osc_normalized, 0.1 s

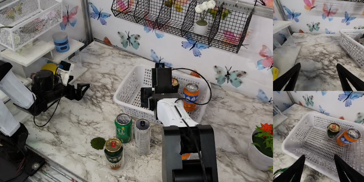R 385 -49 167, 66 41 -63, 52 -86 -1, 77. L 352 303 100, 96 -7 -26, -7 -100 4, 93. Camera -229 -328 823, 62 37 -69, 51 -86 0

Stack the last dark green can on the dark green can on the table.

[0.074, 0.005, -0.020, -0.002, -0.001, -0.106, -0.67, 0.000, 0.000, 0.000, 0.000, 0.000, 0.000, -1.00]
